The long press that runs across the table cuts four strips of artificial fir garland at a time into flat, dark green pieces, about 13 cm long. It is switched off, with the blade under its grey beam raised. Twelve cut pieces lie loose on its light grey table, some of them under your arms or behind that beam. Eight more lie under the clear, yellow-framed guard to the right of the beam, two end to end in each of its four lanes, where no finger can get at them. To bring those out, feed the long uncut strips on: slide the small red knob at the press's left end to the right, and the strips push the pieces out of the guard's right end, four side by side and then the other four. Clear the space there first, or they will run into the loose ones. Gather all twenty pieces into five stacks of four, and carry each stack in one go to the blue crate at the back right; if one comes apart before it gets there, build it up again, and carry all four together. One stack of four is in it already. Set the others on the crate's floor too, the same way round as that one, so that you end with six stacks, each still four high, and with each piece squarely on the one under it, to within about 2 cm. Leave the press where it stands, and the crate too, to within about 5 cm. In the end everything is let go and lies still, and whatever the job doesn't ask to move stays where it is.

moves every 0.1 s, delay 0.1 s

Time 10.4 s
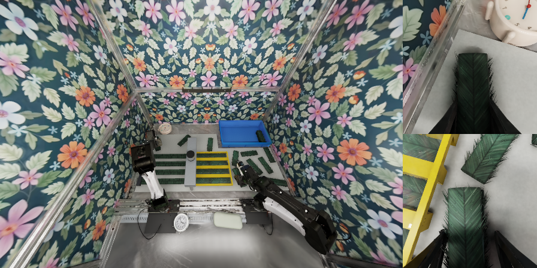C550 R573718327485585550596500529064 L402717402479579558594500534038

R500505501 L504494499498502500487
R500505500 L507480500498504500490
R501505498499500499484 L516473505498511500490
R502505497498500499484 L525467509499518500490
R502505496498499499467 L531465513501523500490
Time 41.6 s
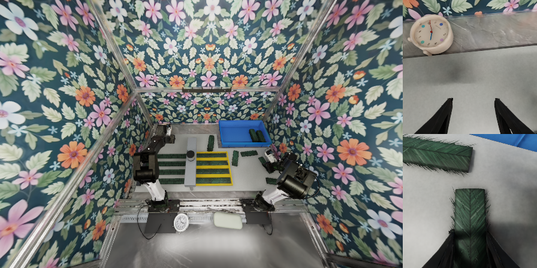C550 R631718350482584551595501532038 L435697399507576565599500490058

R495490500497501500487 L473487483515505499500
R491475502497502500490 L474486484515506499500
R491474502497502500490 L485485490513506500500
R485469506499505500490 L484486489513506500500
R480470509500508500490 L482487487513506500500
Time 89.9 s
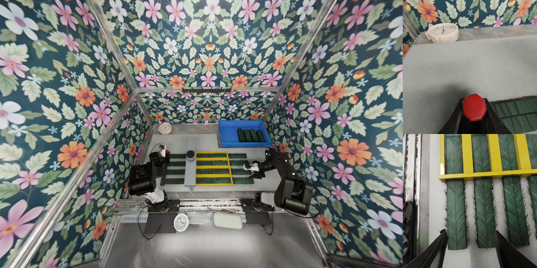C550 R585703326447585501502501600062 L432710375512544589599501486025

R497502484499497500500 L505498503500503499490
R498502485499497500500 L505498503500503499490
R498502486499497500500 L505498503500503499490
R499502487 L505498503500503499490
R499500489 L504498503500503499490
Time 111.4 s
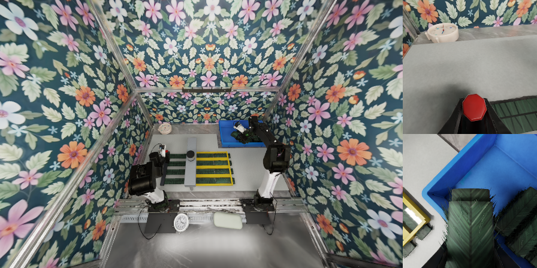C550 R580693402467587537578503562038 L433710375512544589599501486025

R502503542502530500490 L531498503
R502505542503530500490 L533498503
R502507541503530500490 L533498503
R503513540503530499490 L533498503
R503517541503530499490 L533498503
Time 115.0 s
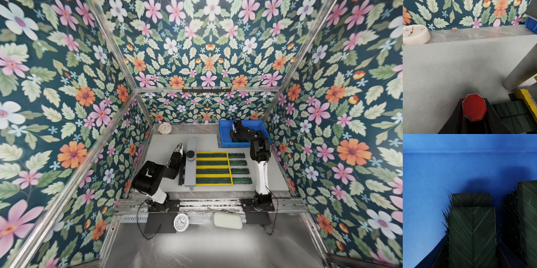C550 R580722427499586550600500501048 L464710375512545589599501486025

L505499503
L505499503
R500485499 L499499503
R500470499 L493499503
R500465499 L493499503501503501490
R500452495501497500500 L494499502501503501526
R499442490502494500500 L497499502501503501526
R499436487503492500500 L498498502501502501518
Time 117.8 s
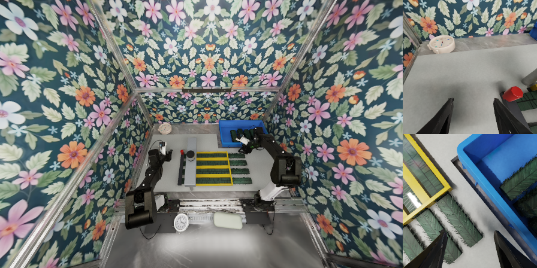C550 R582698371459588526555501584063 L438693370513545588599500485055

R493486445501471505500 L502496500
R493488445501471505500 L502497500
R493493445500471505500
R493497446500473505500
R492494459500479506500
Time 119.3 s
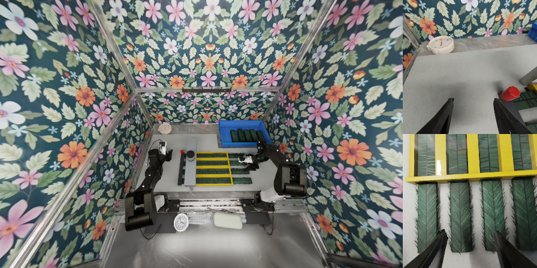C550 R582707340451587498501503600063 L439692370514545588599500484055

R496493488501496505500
R495491490501498505500
R495489493501499505500
R495487495501499504500
R495487495501500505500
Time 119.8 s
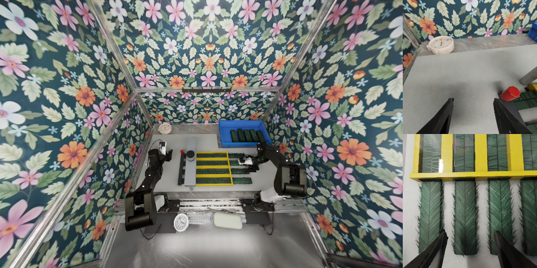C550 R582708339451587497498502600063 L439692370514545588599500484055

R495487495501500505500
R495487495501500505500
R495489495500500504500
R496492495498500503500
R497495496
R499497499
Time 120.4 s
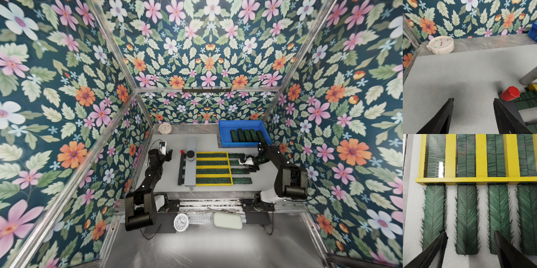C550 R581705338448585497498502600063 L439692370514545588599500484055

R500498501
R501499503
R501500502
hold
hold
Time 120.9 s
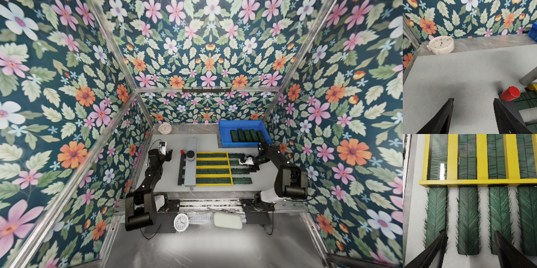C550 R581704338447585497498502600063 L439692370514545588599500484055

hold
R494509499
R488518498
R485528497
R484533497
R490530501
R494526505
R497521505
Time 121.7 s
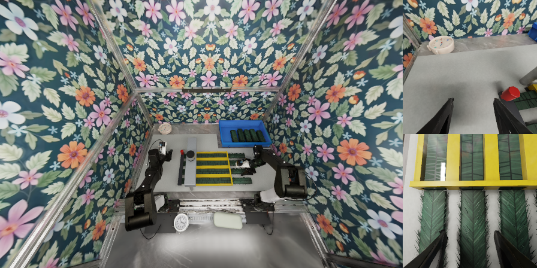C550 R577714336448585496498503600063 L439692370514545588599500484055

R497518504
R497516502
R497515500
R497514499
R497512498
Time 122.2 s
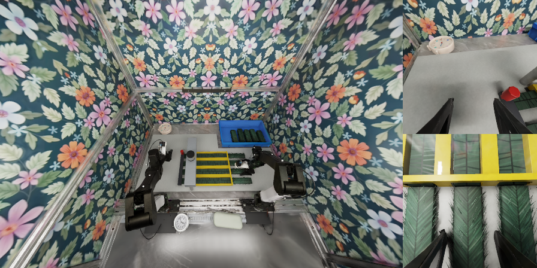C550 R577717337448585498499501600063 L439692370514545588599500484055

R497510498499500501485
R497509497499500501485
R497508496499500501468
R497507496499500500475
R497506496499500500486
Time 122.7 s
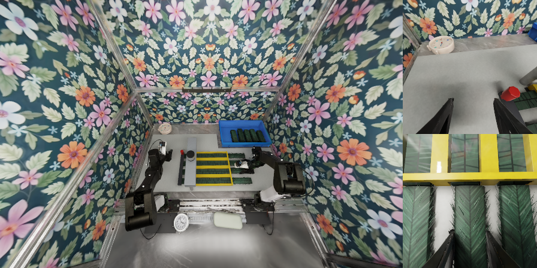C550 R577718338447585499499500600038 L439692370514545588599500484055

R498504496499500500487
R499489496499500500487
R500475496
R507465496
R514458499
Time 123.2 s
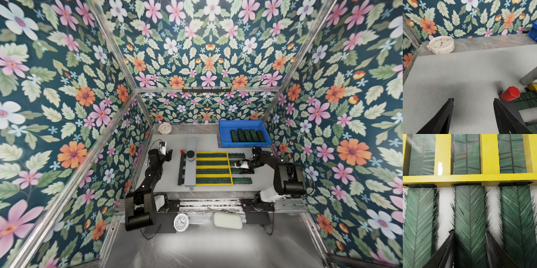C550 R576714337447585498499501600038 L439692370514545588599500484055

R512469498
R507482493
R501492491497497500490
R500494494
R501494497
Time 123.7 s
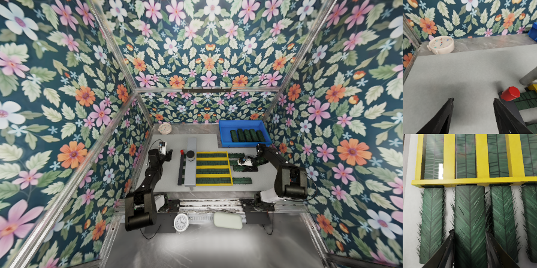C550 R580708337447585498499502600038 L439692370514545588599500484055

R501494499
R501495500
R501497500
R501498500
hold
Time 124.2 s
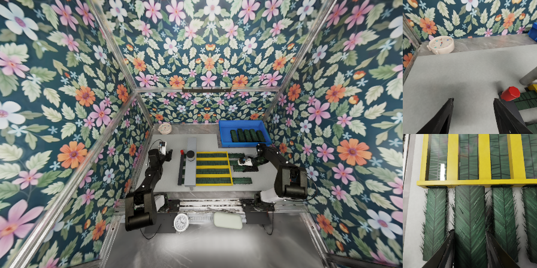C550 R579707337447584497498503600038 L439692370514545588599500484055

hold
hold
hold
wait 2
R499503491
R497507480
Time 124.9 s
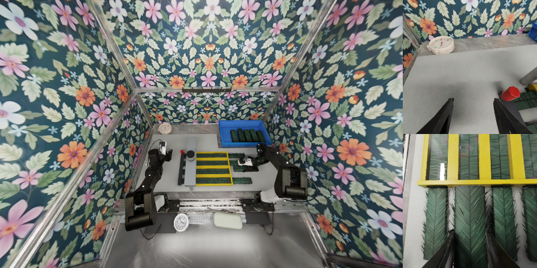C550 R580706337447585497498502600038 L439692370514544588599500484055

R494511469
R493515463
R493516465
R492517467
R494519477500499500490
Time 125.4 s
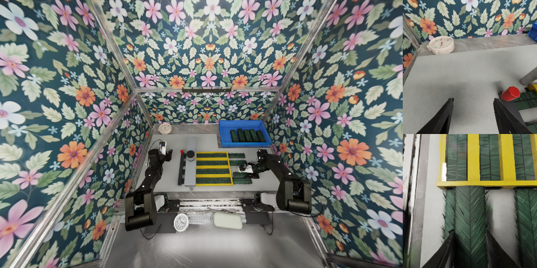C550 R578710323447585498498501600038 L439692370514544588599500484055

R495521485
R497517494
R498512498
R499507501500501500527
R499507500499501500527
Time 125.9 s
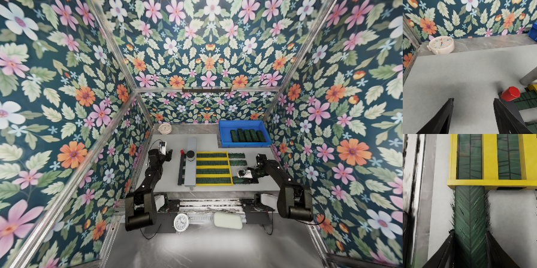C550 R577713320448585498497500600045 L439692370514544588599500484055

R499507498499501500519
R499507498
R498509497
R497510499
R498511499
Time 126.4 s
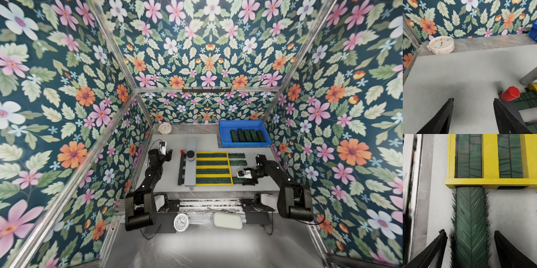C550 R576715319448585498497500600064 L439692370514544588599500484055

R499510501
R500509501
R500508501
R500507500
R499506500
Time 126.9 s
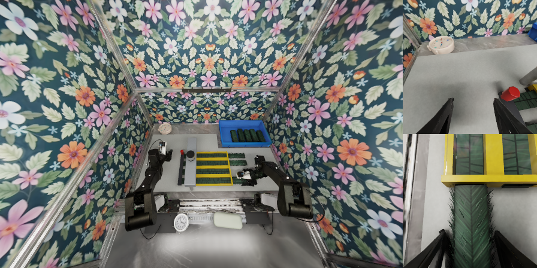C550 R576718319448585498498500600064 L439692370514544588599500484055

R500505499499500500484
R500506499499500500484
R500505499499499500467
R501505499499499499475
R502504499499499499486
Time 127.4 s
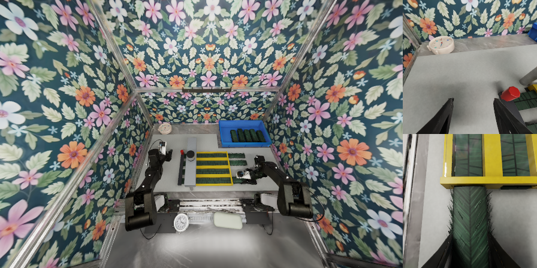C550 R575718320446584498498500600038 L439692370514544588599500484055

R502503499499499499487
R503488504499499499487
R505472509
R507468518
R508473519
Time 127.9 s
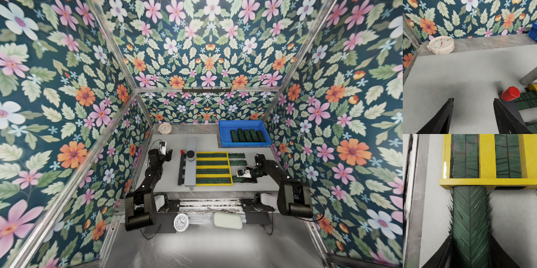C550 R576712324448585500497498600038 L439692370514544588599500484055

R507485513496500500490
R506491507496500500490
R505492507
R505492508
R505493508
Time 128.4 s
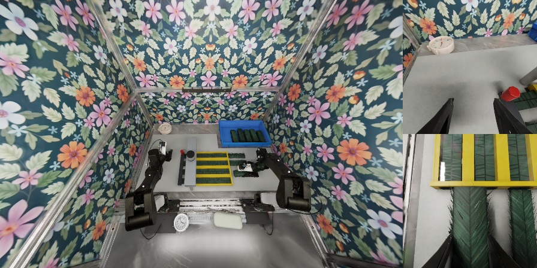C550 R578708329448585499498500600038 L439692370514544588599500484055

R505493507
R505493507
R504493507
R504494506
R503495503
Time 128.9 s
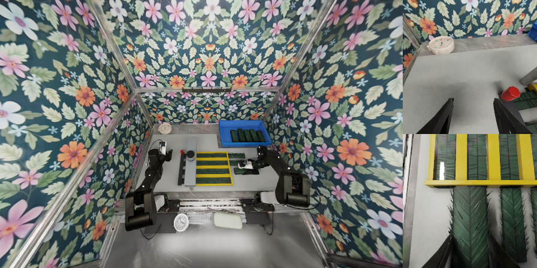C550 R579707333448585499497500600038 L439692370514544588599500484055

R503497501
R503497500
R502497500
R502497500
R502497500
R502498500
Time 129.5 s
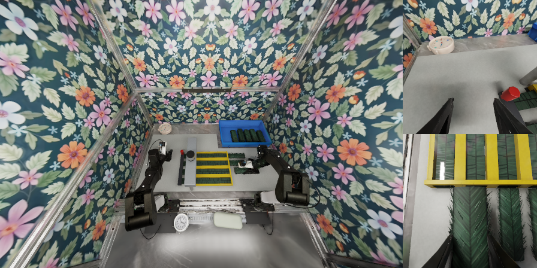C550 R580706333448585498497500600038 L439692370514544588599500484055

hold
hold
hold
hold
hold
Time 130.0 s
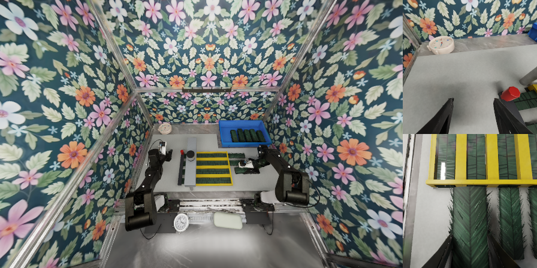C550 R580706333448585497497501600038 L439692370514544588599500484055

hold
R497503513
R494506524
R491509537
R488511544
R487512546
R487512546503502500490
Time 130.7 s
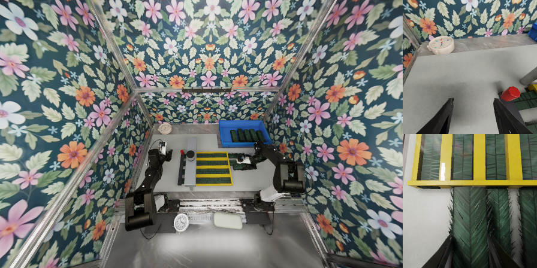C550 R578709344448585495496504600038 L439692370514544588599500484055

R490514536502503500490
R492516527502503501490
R494512516502502501490
R495507510503501501490
R495502508503501501524
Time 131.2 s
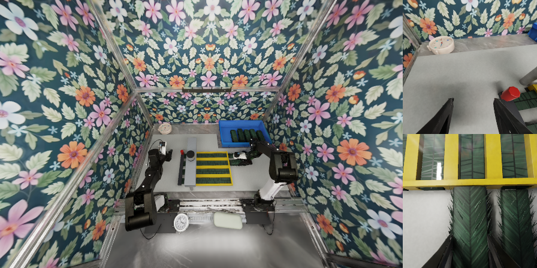C550 R576715353448585495498504600038 L439692370514544588599500484055

R495501506503500501524
R495501504502500501517
R495501504
R497504502
R500507500
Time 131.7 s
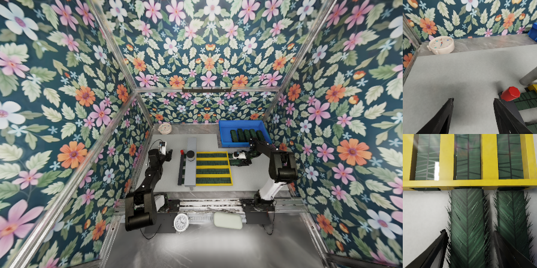C550 R575715354448585497498502600061 L439692370514544588599500484055

R501510499
R501513496
R500514496
R500514496
R500512497
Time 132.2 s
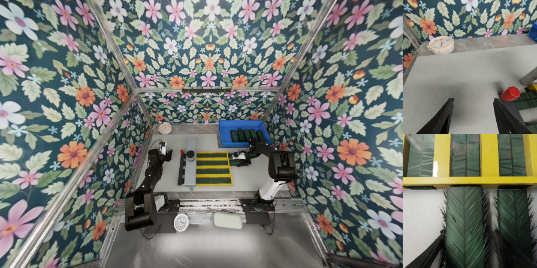C550 R575718355448585498498501600061 L439692370514544588599500484055

R500510497
R501509496498501500487
R501510496498501500487
R502509496498500500469
R502509496498500499475
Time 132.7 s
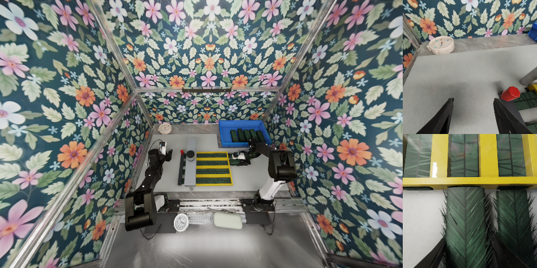C550 R575718355446584499498501600039 L439692370514544588599500484055

R503507496499500499486
R503505496499500499486
R503493495499500499487
R504481495
R509471491
R514462487
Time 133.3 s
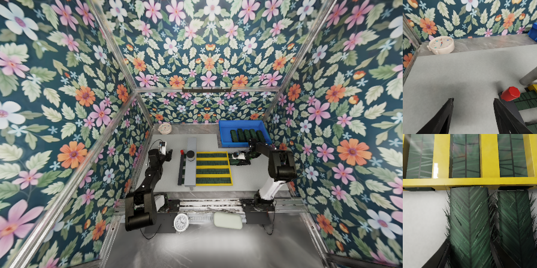C550 R575717354447584497498503600038 L439692370514544588599500484055

R517462486
R517467484
R511478486
R506486489
R503489492
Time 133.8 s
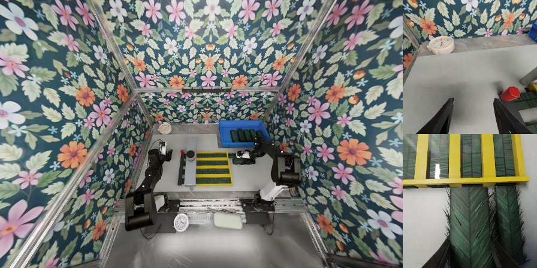C550 R580708351446584497499503600038 L439692370514544588599500484055

R502490495
R502490497
R502490497
R502491498
R502493499
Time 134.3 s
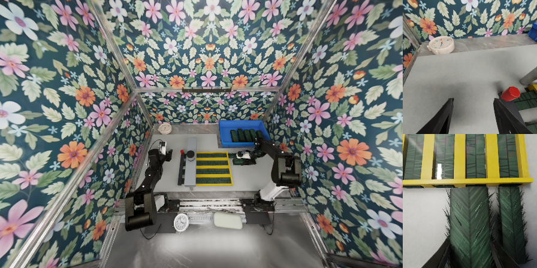C550 R580707350447585497498502600038 L439692370514544588599500484055

R502497500
hold
hold
hold
hold
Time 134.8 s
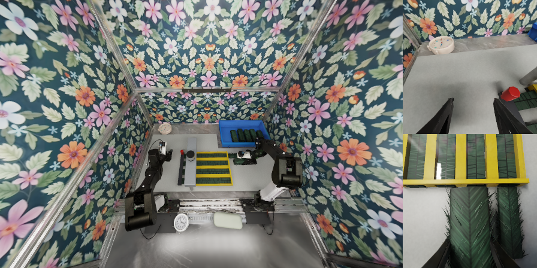C550 R580706350447585498498502600038 L439692370514544589599500484055

R495504512
R491507524
R488511536
R484517541
R484519542
R484519542
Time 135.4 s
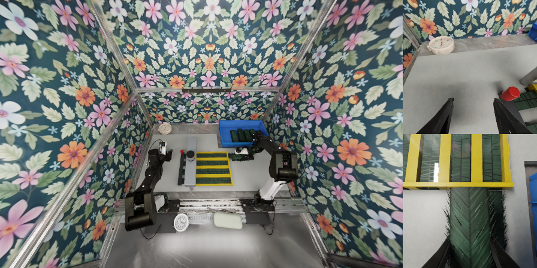C550 R577708362447585497497501600038 L439692370514544589599500484055

R487521533
R490523524
R493520512
R495514508
R496510506500500500527
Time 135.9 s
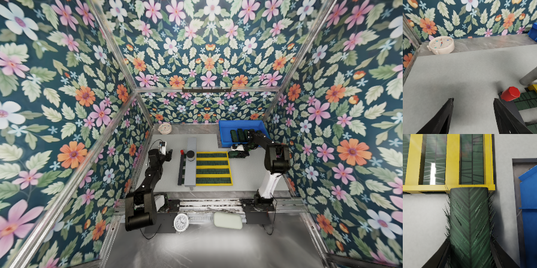C550 R575713370447585498498501600042 L439692370514544589599500484055

R496509505499500500527
R495509504499500500518
R496510503
R500513501
R506512501
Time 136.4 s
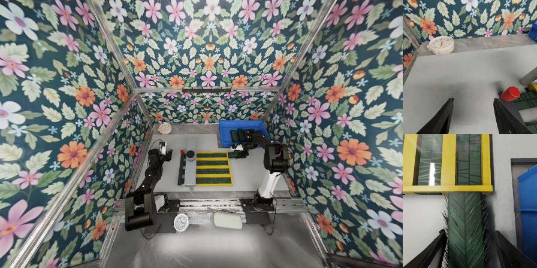C550 R574714371447585497498502600064 L439692370514544589599500484055

R506512500
R505512499
R504514498
R504517497
R504516496
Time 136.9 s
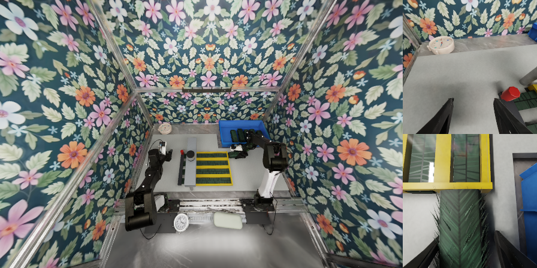C550 R574718371447585498497501600064 L439692370514544589599500484055

R504513496
R504512496499500500484
R504512495498500499484
R504512494498500499468
R505511494498500499476
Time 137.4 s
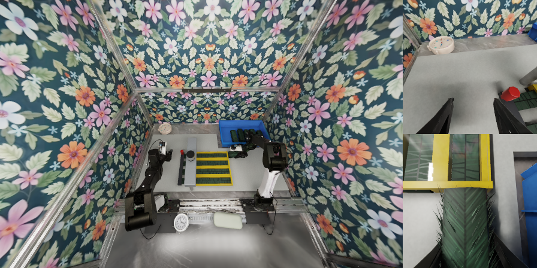C550 R574718372446584498497500600039 L439692370514544589599500484055

R505509495498500499486
R505507495498500498486
R505489495498500498486
R505471495
R504451499498503498490
R502433504500506500490
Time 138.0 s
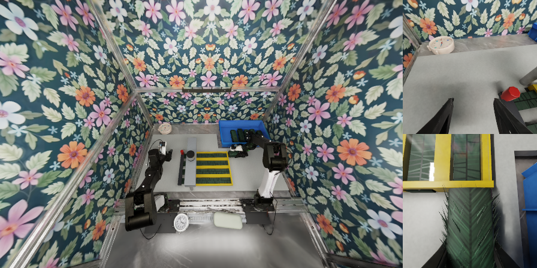C550 R574715372448585496498503600039 L439692370514544589599500484055

R499429511501513500490
R497432514500520501490
R497453508498517501490
R498472500497511501490
R499484494497506501490
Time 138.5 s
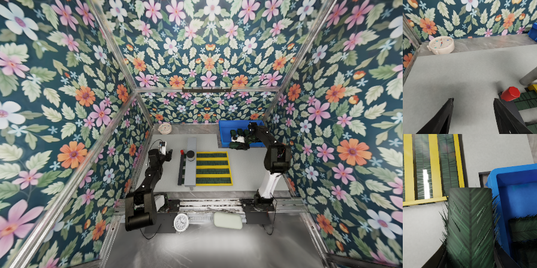C550 R574698379448585506513501599039 L439692370514544589599500484055

R499486494499503501490
R499485496
R499486497
R499486498
R499487499
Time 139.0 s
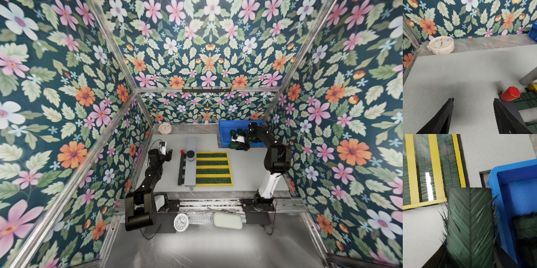C550 R574696378449586505516504599039 L439692370514544589599500484055

R499491500
R499495501
R499499502
hold
hold
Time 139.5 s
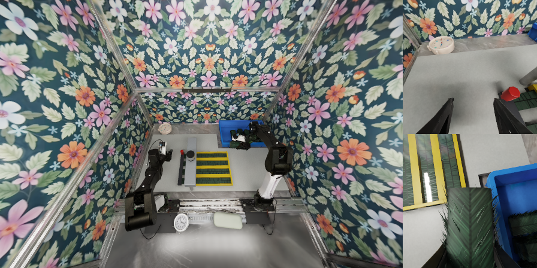C550 R574694378449585507516501599039 L439692370514544589599500484055

R499502501
R499502500
R499502500
R499502500
R500502500
R500502500
R500502500
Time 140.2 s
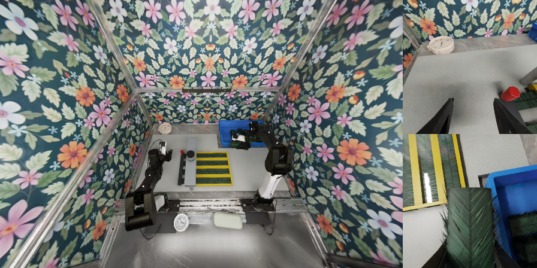C550 R574693378448585507516501599039 L439692370514544589599500484055

R498502509499507500490
R497502518499514500490
R495502527500520500490
R494503533500524499490
R494504536500527498490
R496505538500529498490
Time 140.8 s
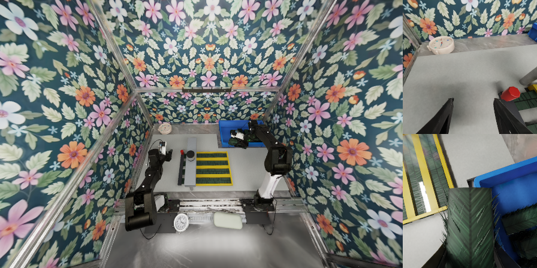C550 R571693384449584517536503593039 L439692370514544589599500484055

R498505540500530497490
R499506542501530497490
R499506543501530497490
R499505545501531497490
R500503545502531497490
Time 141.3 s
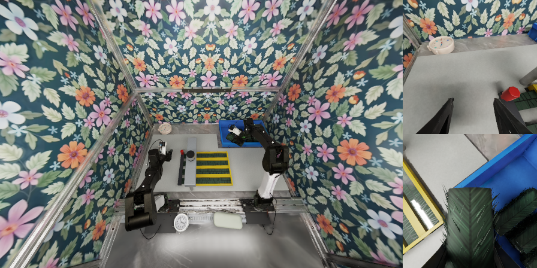C550 R568694395458586529564505576039 L439692370514544589599500484055

R501502545503531497490
R501503544503531497490
R501503544503532497490
R501504544503532497490
R502505543503532497490
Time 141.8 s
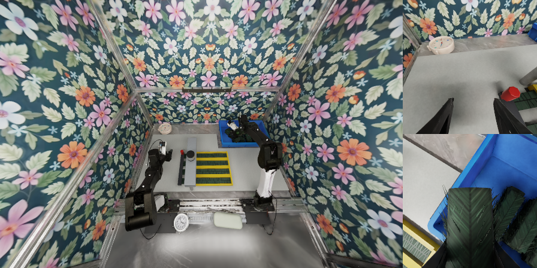C550 R566695408472587540586505551039 L439692370514544589599500484055

R502509543503532497490
R503513542503532497490
R504524538502531496490
R504533534502530496490
R506540527501526496490
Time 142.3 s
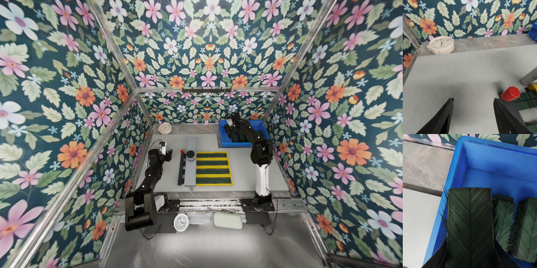C550 R563700421487587547598504520039 L439692370514544589599500484055

R506540524502521496490
R507527521505515496490
R506520519507511497490
R505515517508507497490
R504519514507505497490
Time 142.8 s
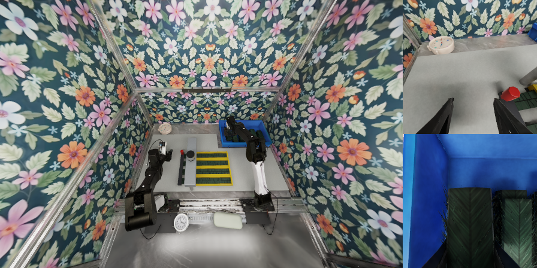C550 R564712424495588546600503504039 L439692370514544589599500484055

R504521511505504496490
R503520510504503496490
R503519510504503496490
R503519508504503496490
R504520507503503496490
